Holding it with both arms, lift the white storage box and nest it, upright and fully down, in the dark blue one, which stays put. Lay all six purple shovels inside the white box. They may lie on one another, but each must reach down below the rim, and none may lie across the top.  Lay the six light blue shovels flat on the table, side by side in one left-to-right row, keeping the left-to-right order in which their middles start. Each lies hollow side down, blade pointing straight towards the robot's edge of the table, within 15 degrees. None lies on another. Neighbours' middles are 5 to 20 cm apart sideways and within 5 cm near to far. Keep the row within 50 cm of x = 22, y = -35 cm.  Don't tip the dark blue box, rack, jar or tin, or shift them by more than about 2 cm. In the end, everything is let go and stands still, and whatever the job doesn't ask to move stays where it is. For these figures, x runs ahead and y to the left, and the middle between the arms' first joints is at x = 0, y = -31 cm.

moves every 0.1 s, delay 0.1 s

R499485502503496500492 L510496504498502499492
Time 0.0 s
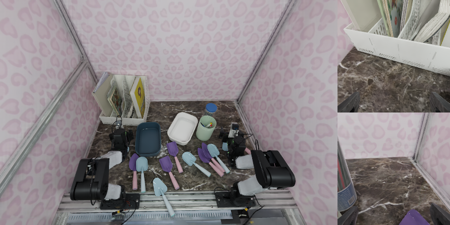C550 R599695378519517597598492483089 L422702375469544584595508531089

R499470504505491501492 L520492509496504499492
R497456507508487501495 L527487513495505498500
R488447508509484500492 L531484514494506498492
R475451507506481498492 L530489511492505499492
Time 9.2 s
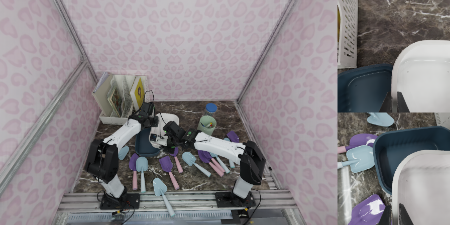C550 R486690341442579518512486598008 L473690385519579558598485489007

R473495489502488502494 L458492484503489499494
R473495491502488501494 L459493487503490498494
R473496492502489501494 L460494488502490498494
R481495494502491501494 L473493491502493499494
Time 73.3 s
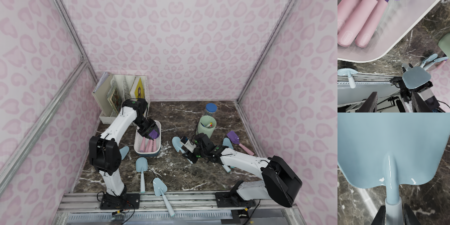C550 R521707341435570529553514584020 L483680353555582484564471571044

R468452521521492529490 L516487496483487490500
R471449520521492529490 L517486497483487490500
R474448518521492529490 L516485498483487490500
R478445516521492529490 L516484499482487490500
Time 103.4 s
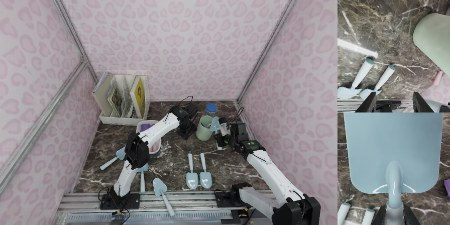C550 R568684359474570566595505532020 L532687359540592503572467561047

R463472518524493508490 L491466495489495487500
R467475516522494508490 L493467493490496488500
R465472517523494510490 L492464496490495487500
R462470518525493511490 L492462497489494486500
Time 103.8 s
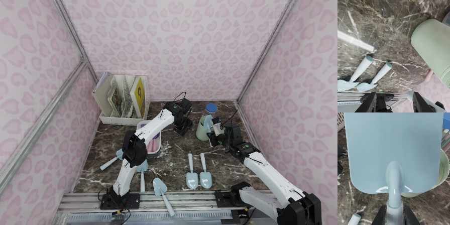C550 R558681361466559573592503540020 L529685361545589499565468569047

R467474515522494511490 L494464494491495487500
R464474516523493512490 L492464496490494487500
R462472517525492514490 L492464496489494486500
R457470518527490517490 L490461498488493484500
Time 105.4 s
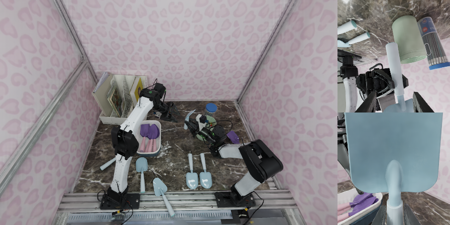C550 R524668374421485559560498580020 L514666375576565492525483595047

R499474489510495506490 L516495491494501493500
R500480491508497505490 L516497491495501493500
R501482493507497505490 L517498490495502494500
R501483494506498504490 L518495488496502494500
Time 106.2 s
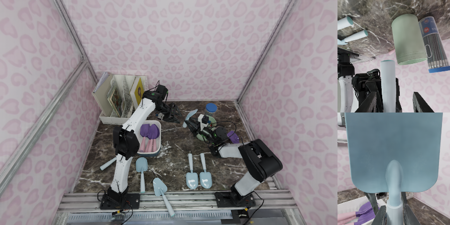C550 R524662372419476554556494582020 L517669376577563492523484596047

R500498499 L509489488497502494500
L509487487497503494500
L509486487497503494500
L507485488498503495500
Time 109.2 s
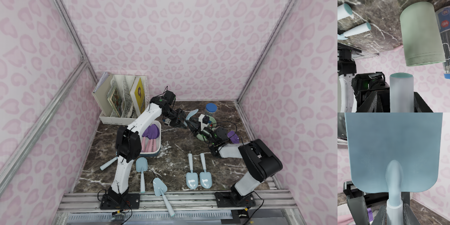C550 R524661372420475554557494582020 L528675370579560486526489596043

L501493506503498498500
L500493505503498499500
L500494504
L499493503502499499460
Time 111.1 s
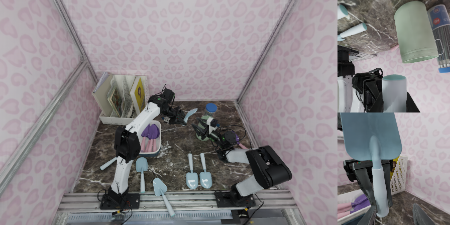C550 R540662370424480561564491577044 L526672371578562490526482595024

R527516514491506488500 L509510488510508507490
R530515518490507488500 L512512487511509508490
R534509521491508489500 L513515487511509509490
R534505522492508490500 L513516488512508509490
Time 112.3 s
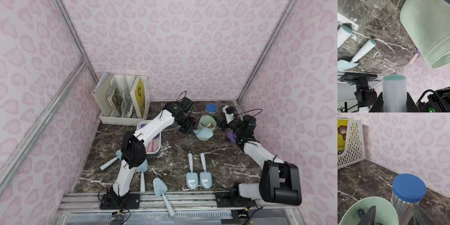C550 R575668387449519584583488554044 L541679356561579496554463576024

R534523514483509489500 L521534492516509512490
R526521511485507491500 L517533496512507511490
R526526508483506490500 L519538494513508512490
R527529505482506489500 L520543494515508514490
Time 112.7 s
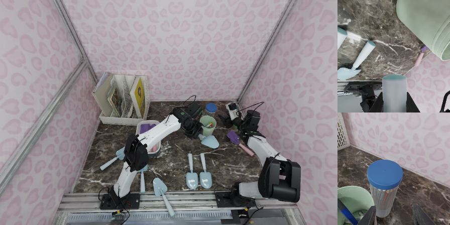C550 R583673390458535584586487549044 L547681351555583501562458566024

R531534504479506488500 L523545493518509515490
R532537500478506487500 L526546489519510515490
R529540494476504487500 L525546490520510515490
R528541490475503486500 L524546493520510515490
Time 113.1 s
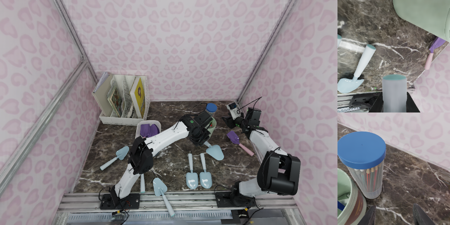C550 R593683392470556577588485545044 L555687345547587510573455552024

R528540485475502486500 L523548495521509515490
R528540481475501487500 L523548496521510514490
R528538476474500488500 L525546496522510513490
R528537473474500488500 L526545497522511513490
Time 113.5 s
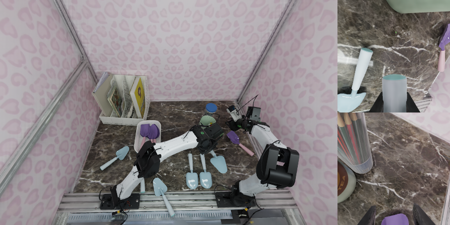C550 R602694387481576563587484546044 L562696340540589521582455535024

R528534470474499489500 L527547498522511513490
R528532467474498490500 L528547499522512512490
R520522474480498493500 L519536503517508509490
R519520472480497494500 L521534504518509508490
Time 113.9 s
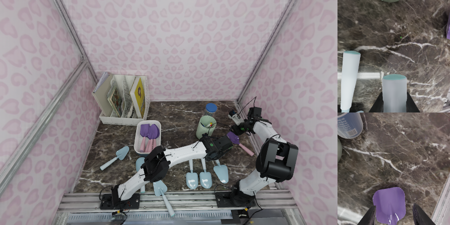C550 R611703380491590544586485549044 L570706335535588531589458518024

R519519470479497494500 L524533505519509508490
R517515476482497496500 L522531506517508507490
R517515474481497497500 L514538504512506507490
R514513474482497498500 L505539506508503507490
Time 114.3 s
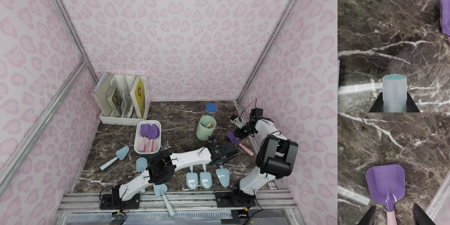C550 R617707373496596529584487553044 L576710335536585539591459506024

R513512474483497498500 L502538510506501505490
R509510478485497499500 L500539509505500506490
R507508481486497500500 L498540508504500507490
R506506484488497500500 L497539507503500507490
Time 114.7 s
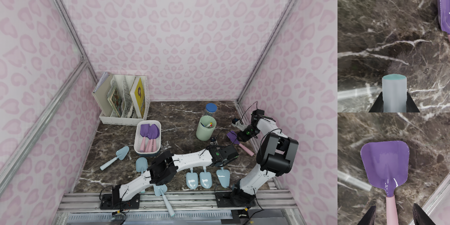C550 R621710367500599516583491556044 L578712336537584541591458504024

R506506485489497501500 L496536506503500507490
R505506485489497501500 L496534506503500506490
R504506486489497502500 L495535505503500507490
R503505487490497502500 L495536505503500507490
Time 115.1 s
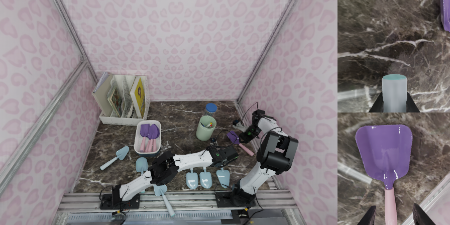C550 R624711365501600509581493558044 L578714336537583541590458504024

R503505487490498502500 L495535505503501507490
R502504488491498502500 L495535505503500507490
R500504490493499502500 L494534505503500507490
R499503492494499503500 L495532505503500507490
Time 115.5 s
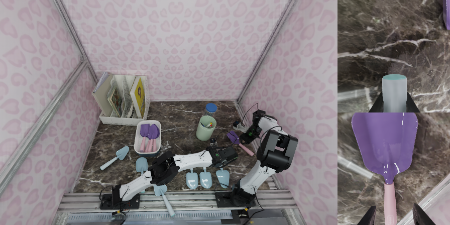C550 R625712363502600504580496560044 L578715336538583541590457504024

R498503494495499503500 L494532505503500507490
R497502494495499503500 L494531505503500507490
R497502495496500503500 L494531505503500507490
R497502495496500503500 L494528504502500507490
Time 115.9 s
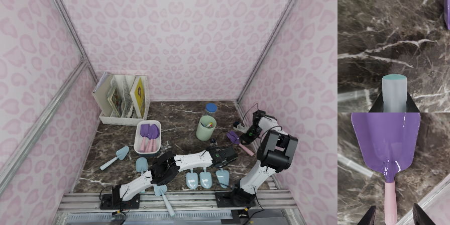C550 R625712362502600503580497560044 L578718337536583542591459503024

R498502496497500503500 L495519502501500505490
R498502497498500502500 L498506501
R498501498
R498500500
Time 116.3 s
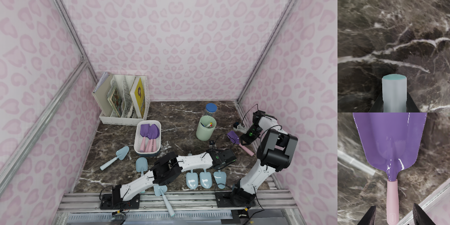C550 R625712361501600500580499560044 L577723337532585543593463503024

R498500501
R498500501
hold
hold
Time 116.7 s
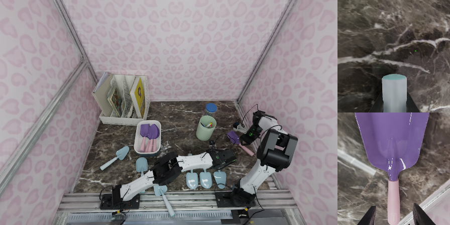C550 R625712361500600500580500560044 L577723337532584543593463503024

hold
hold
R499514500 L500499500500500500518
R498529500 L500499500500500500518
R498538499 L499496499500500500521
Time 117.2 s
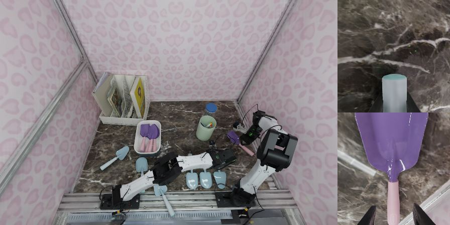C550 R625714361500600501580499560044 L578722337534584543592462502040

R499540499 L495496496499500501507
R501530503 L491485492499500502505
R502521505 L486474489
R502513505502500499488 L485465489
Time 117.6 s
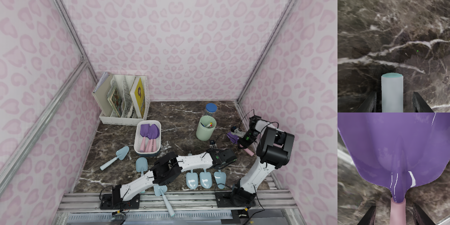C550 R624724360499600499580501560044 L576722337532585543593463503047

R501510502501500500488 L489456488
R499508500500500500461 L485456483497498498500
R499506499499500500468 L477459478494497498500
R498504497499500500483 L469466473491496500500
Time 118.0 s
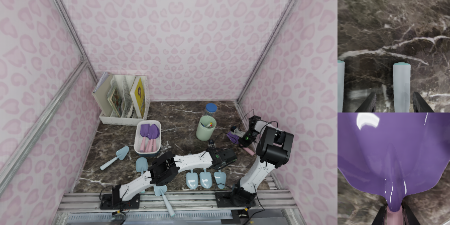C550 R625725362500600501580499560019 L571715333528587541594467504047

R498502497498500501483 L466473470489495500500
R498489497498500501483 L466481468488495501500
R498476497 L464486466487495501500
R485472494500501503490 L469487469488496500500
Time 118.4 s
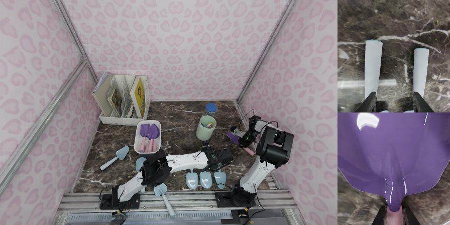C550 R625724361499600500580501560019 L559711326522591534595472512047

R471472491501501504490 L473486473489496499500
R458474487502501506490 L478485475490496498500
R464481488501501506490 L486486480492497498500
R467482483502509508490 L481487477491497499500
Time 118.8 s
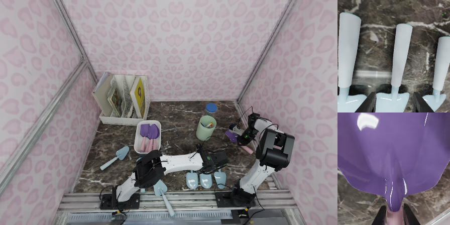C550 R616716360495600502579502562019 L550710320518594528595476518047

R468482479504516510490 L475488474490496499500
R473484481503515508490 L477488476491496499500
R474481483505518509490 L475486474491496499500
R473483486506521509490 L473487473490495499500
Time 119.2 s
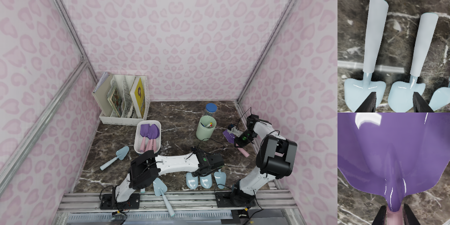C550 R609712355488599506586507551019 L544710315516596522595479523047

R469485481506525511490 L466490469489495499500
R468484483507527510490 L463490467488494499500
R470486487507528510490 L463490467488494499500
R471489488506529510490 L465491467488493499500
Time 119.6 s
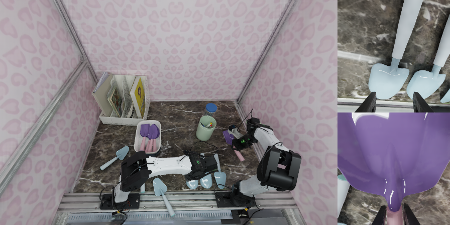C550 R600708348482597514594513531019 L532709308513598515594483530047

R471493488505529511490 L464493467488493500500
R471494488504530510490 L463495466487493500500
R469496489504530509490 L462496466487493500500
R469498490503531509490 L462497467487493500500
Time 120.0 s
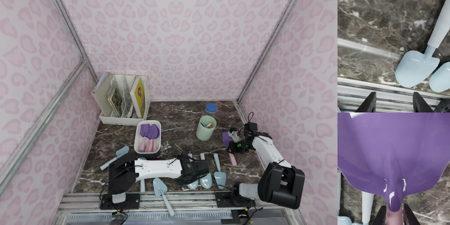C550 R590706342478595521598521506019 L520709300511599506592488537047

R467500490503532508490 L462498467487493500500
R466502491502534506490 L462499467487493501500
R464500495503532502490 L464500468488493501500
R465498499505531499490 L466501468488493501500
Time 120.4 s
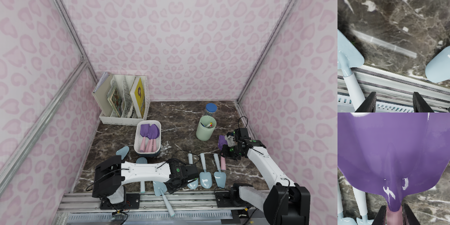C550 R576707336477594525595527484019 L509710292509600498590493543047

R477497505506527498490 L473500474490494500500
R480492509508524496490 L476500476490495500500
R479488512510520495490 L476501477490495500500
R472484513512515494490 L475502476490495500500
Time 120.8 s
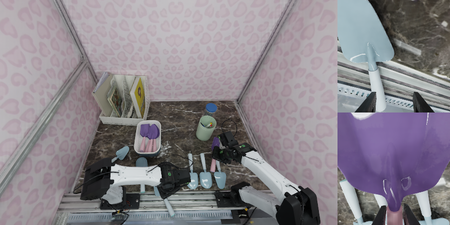C550 R565707333484595528593524471019 L500712286508599492588497548047

R469476518514512495490 L483500480492496500500
R469472521515511496490 L493497486494497499500
R468470521516509497490 L498496490495498499500
R479477517513508497490 L498497492496499499500
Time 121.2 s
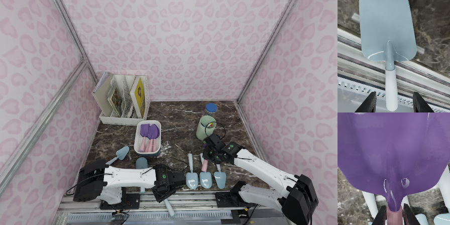C550 R552701334489593535593522472019 L496713283508599488587499550047

R479478514511506497490 L498497492496499499500
R476478512510504497490 L498497492496499499500
R467474511511501497490 L498497493497499499500
R474478511510501498490 L498498495
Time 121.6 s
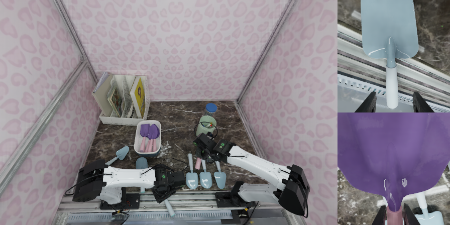C550 R542696335491592539594521475019 L496712282509599486586499551047

R476480511509502498490 L498499498
R473480511507501497490 L498500499
R464478510507499497490 L498501500
R472481509507499499490
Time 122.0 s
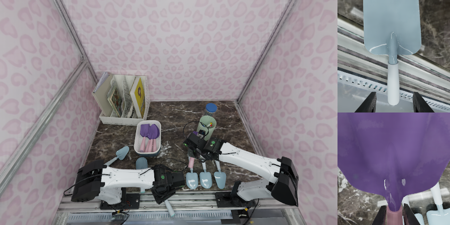C550 R531692336491591541596519479019 L496712281510598485586499551047

R474484509505499499490
R473486510503499498490
R462485512502498499490
R470488509
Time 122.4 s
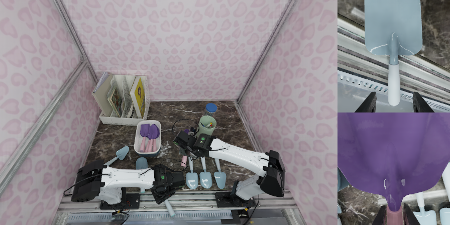C550 R520689337490591540597518483019 L496712281510598485586499551047

R472491510499498501490
R470493512495497501490
R460494517493496503490
R470497513495497502490
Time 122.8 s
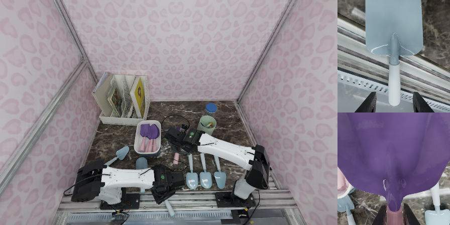C550 R508687340487593534597518486019 L496712281509598485586500551047

R475501516493497503490
R475501520491496505490
R467501528489496508490
R467504531489495510490
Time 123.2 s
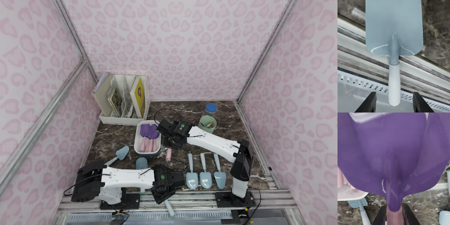C550 R499688346482595524597522486019 L496712281509598485586500551047

R468506529488494512490
R471505526489494512490
R469504526491493514490
R466505526493492515490
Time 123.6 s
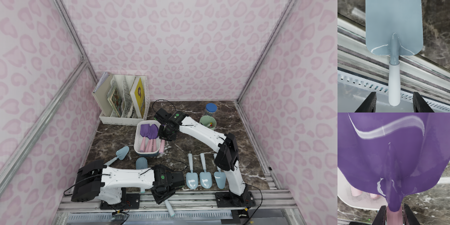C550 R489691356470595511594531486019 L496712281509598485586500551047

R466506524494492516490
R461508518497491515490
R457509512499490515490
R454508510502490515490
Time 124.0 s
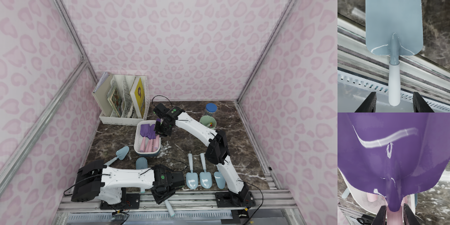C550 R480695362458591501590542489019 L496712281509598485586500551047

R461504508503492513490
R472505506504494508490
R482507504504496504490
R487510505504498502490
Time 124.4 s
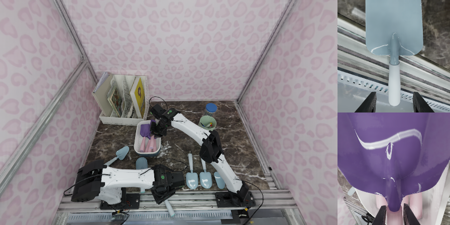C550 R473699363452588497588548493019 L496712281509598485586500551047

R490513505503498501490
R491514505503499500490
R492514505503499500490
R492511505503499500490
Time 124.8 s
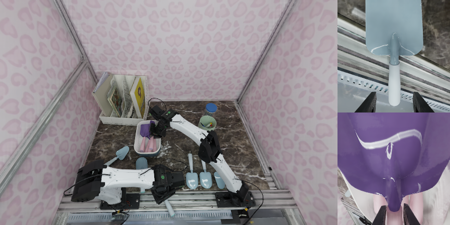C550 R472703363454588496588546493019 L496712281509598485586500551047

R492509505504499500490
R492509505504499500490
R492509505504499500490
R493507506505499500490
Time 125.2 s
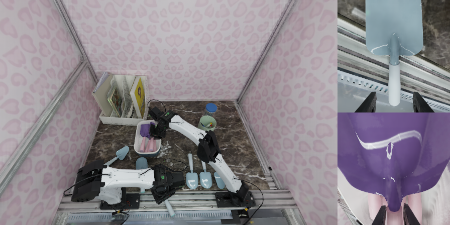C550 R472706362455589495589545493019 L496712281509598485586500551047

R493505507505499501490
R493502507505499501490
R493501507505500501490
R493501507505500501490
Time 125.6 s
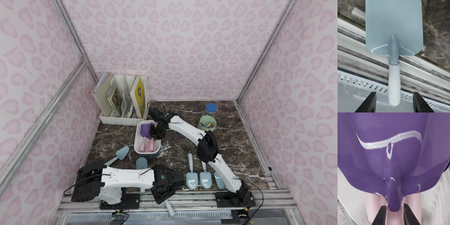C550 R472707362455589494589545494019 L496712281509598485586500551047

R494501507505500501490
R494501507505500501490
R494501506504500501490
R495501504503500500490
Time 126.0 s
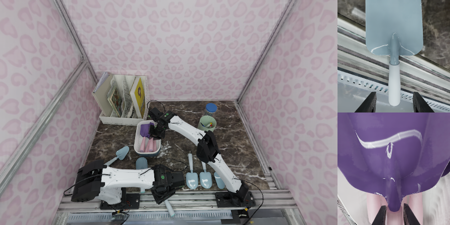C550 R471707363455589496589545495019 L496712281509598485586500551047

R497500503
hold
hold
hold
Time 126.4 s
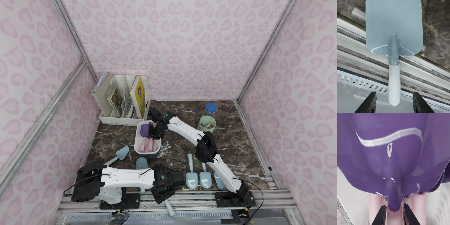C550 R470707364455589498589545496019 L496712281509598485586500551047

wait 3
L501514500
L501529499
L502536499
L506536500
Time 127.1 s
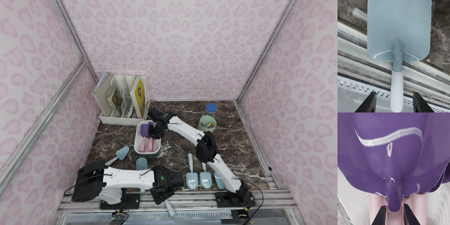C550 R470707364455589498589545496019 L494718281507599485586502551047

R501499500500500500518 L511526501
R501499500500500500518 L511519501500501496500
R503496500500500500515 L510512501500501497485
R505493500 L507509501500501498485
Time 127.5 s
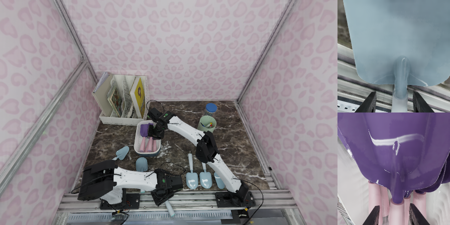C550 R470707364455589498589545496035 L495725281508598485586501551041

R505482500500500502500 L505506500500501499460
R505471500501500504500 L502505500500500500468
R502459499502501507500 L500504500500500501483
R498448498503501509500 L500502500500500501483
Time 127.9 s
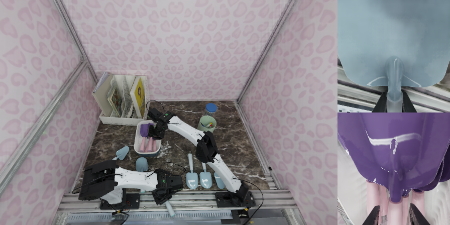C550 R470707363455589497589545496035 L496725281510598485586499551019

R504445497499504510500 L500489500500500501483
R511448494494508509500 L500476500
R519456492490511507500 L503470507506504497490
R524465491487512505500 L508468515512508492490
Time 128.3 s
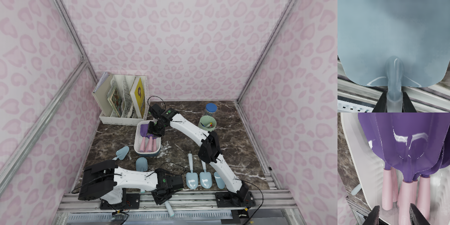C550 R472694363449586499585551491035 L496721281510598485586499550019

R526472489485512504500 L508474522517512490490
R526475488484513503500 L509480527521514489490
R528475487484513503505 L514482532523515488490
R528473486484513504505 L517484535524515487490
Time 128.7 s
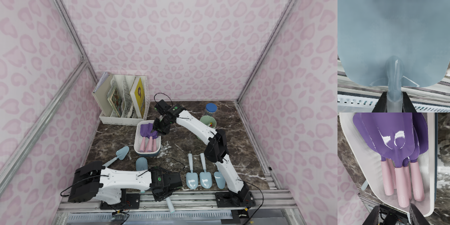C550 R479689362447585494583550475037 L498714287519598498591483539019

R529472486484513504500 L519487538524515487490
R529472486485513505500 L521487540525515486490
R530474485484512505500 L524486542525515485490
R531476483484512504500 L526484541526515484490
